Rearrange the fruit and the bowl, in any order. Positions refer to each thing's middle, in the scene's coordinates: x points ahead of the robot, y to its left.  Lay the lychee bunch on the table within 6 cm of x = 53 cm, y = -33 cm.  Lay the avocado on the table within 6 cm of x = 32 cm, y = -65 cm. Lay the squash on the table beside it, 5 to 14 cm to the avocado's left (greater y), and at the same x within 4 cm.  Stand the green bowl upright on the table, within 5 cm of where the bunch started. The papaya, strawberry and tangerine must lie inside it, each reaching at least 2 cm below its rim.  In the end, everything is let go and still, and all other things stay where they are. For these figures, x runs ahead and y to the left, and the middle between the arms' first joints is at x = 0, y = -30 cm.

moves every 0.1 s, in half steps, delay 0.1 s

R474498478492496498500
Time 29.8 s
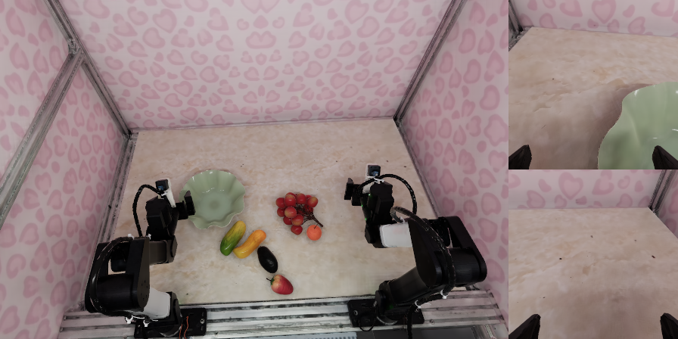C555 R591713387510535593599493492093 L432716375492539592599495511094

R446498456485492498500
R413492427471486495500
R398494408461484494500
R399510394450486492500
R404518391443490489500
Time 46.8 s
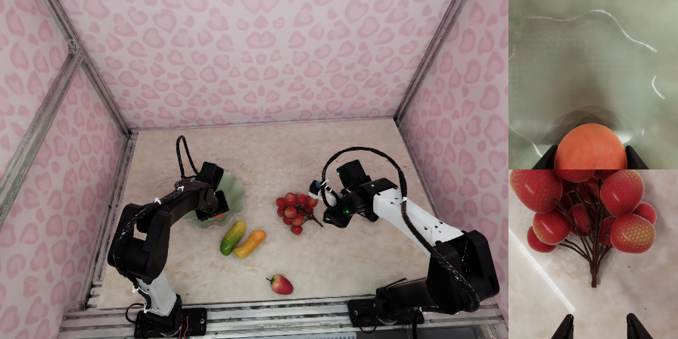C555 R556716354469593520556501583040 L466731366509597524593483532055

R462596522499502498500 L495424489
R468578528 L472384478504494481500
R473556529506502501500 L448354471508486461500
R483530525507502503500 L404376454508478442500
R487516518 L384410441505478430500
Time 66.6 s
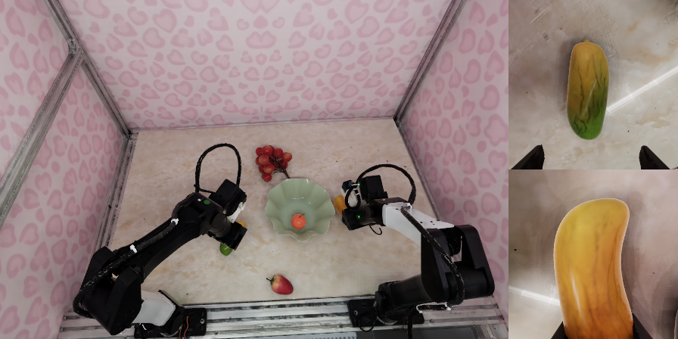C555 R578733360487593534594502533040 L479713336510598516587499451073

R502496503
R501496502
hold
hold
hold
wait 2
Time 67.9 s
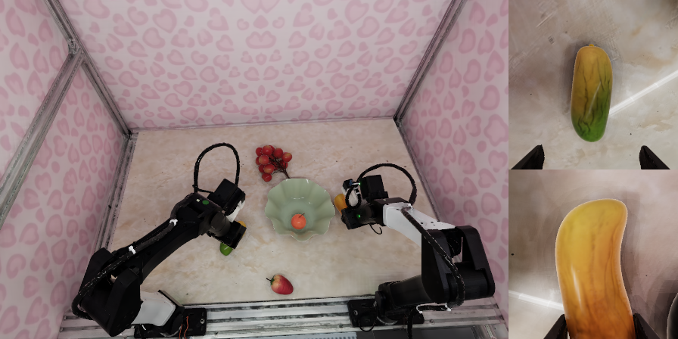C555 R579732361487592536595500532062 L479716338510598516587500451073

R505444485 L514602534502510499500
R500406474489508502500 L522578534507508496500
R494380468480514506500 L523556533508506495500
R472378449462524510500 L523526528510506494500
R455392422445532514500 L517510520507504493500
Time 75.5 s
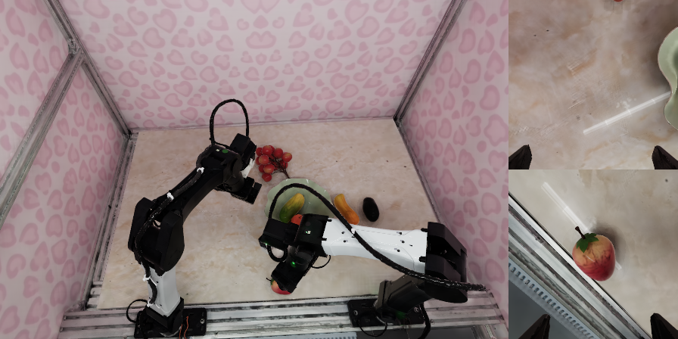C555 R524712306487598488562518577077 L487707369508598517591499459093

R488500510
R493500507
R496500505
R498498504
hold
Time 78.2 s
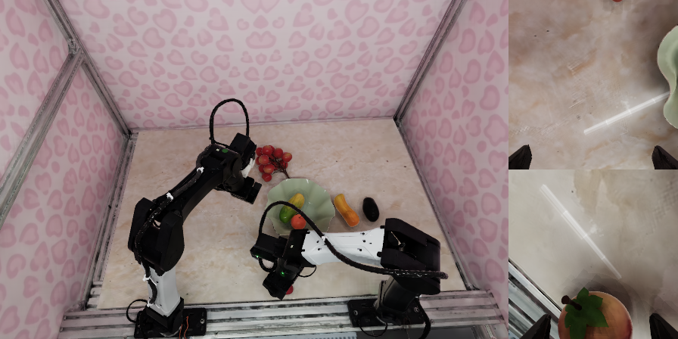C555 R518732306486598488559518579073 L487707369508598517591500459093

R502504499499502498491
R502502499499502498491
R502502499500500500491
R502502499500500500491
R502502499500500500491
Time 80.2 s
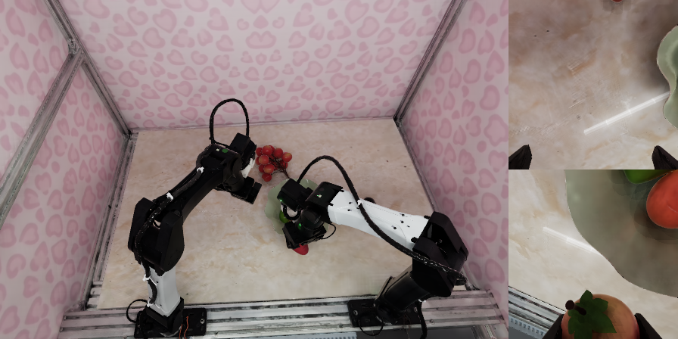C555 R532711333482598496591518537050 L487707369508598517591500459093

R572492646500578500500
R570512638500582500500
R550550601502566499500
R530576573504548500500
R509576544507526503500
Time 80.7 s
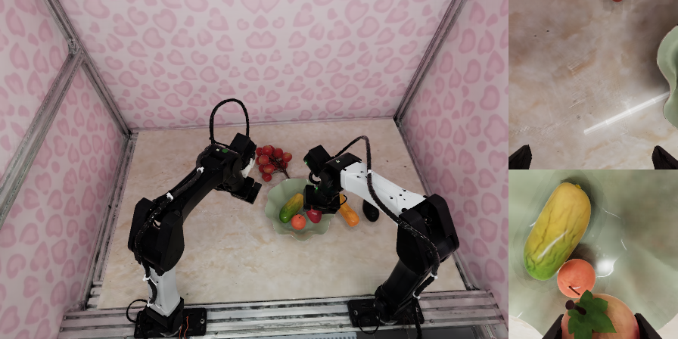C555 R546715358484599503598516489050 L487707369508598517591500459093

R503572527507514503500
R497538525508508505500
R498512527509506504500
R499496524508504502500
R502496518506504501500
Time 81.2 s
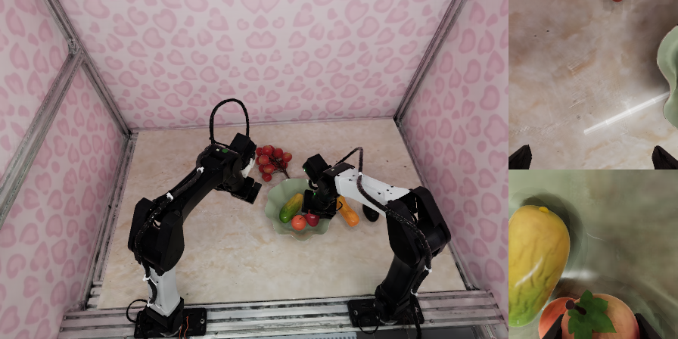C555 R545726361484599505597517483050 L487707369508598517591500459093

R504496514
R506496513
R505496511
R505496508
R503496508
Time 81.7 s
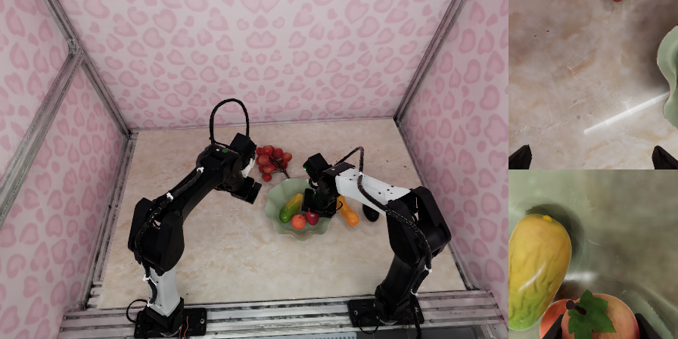C555 R546726362484599506597517482050 L487707369508598517591500459093

R499496506
R499496506
R498496504
R498496504
hold
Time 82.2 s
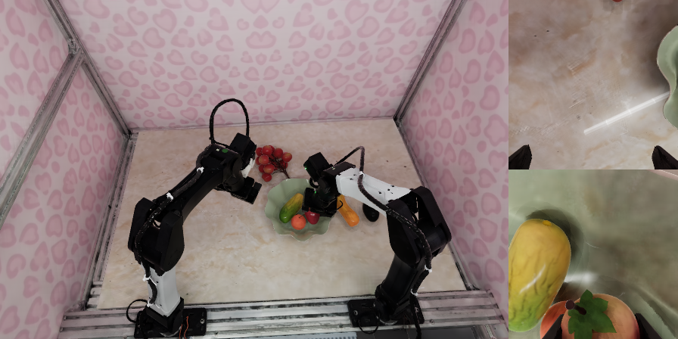C555 R546726362484598507597517482050 L487707369508598517591500459093

hold
hold
hold
hold
R501500497500500500514
R502498499500500500513
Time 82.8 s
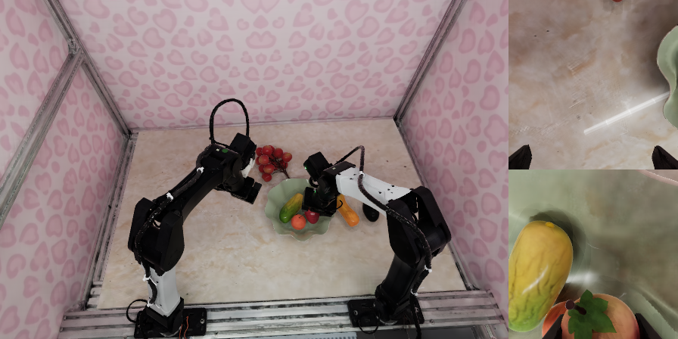C555 R546725363484598507597517482052 L487707369508598517591500459093

R507466496500500500508
R512434492
R520390490
R525360484
R527360476
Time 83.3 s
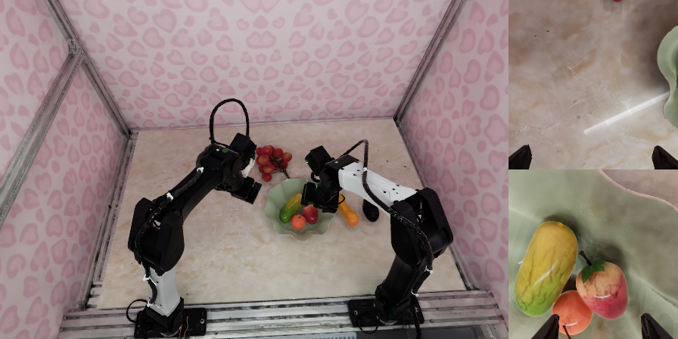C555 R547717364484598507596517480062 L487707369508598517591500459093

R529380467
R524432463493496497500
R519470467491496496500
R513488473493496497530
R509488480497496499530
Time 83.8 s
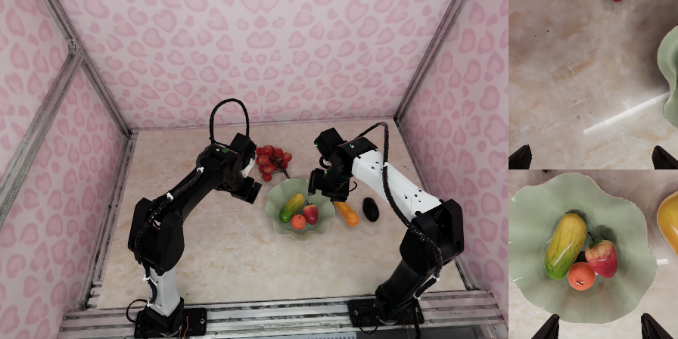C555 R550700362484598508596518480069 L487707369508598517591500459093

R504488488500496500517
R504488491
R503488493
R501488494
R501492497
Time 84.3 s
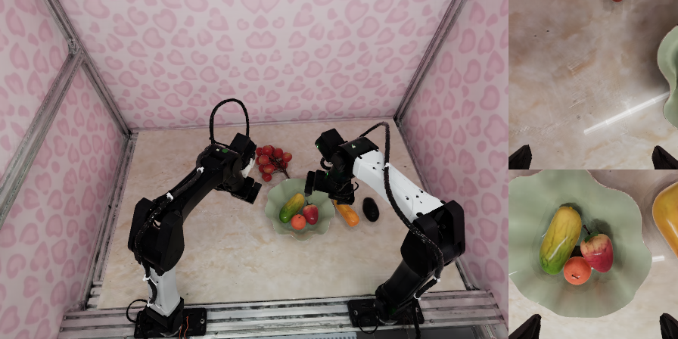C555 R551699361484599507597517481092 L487707369508598517591500459093

hold
hold
hold
hold
hold
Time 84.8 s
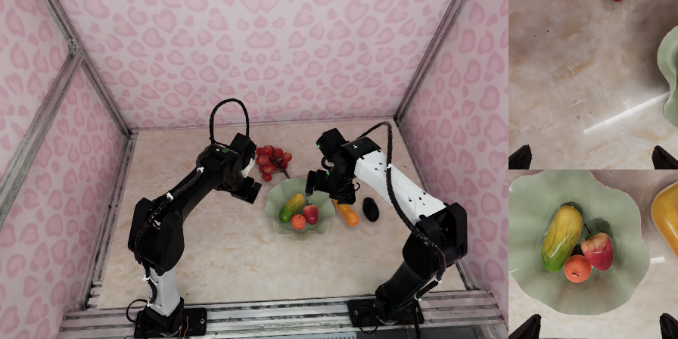C555 R551698360484598507597517481092 L487707369508598517591500459093

hold
hold
hold
hold
hold
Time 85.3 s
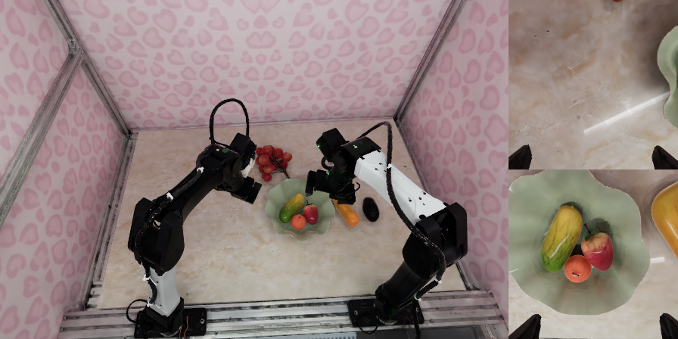C555 R551698360484598507597517481092 L487707369508598517591500459093

hold
hold
hold
hold
hold
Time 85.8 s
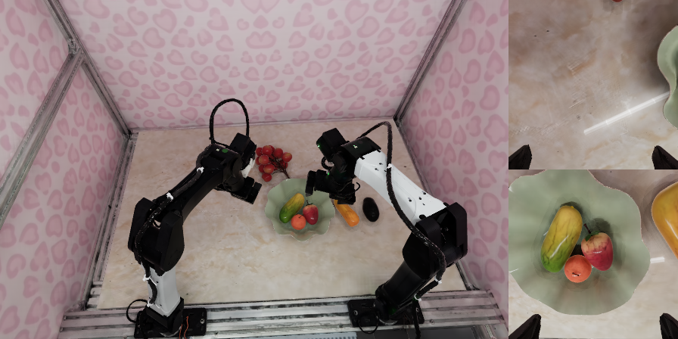C555 R551698360484598507597517481092 L487707369508598517591500459093

done
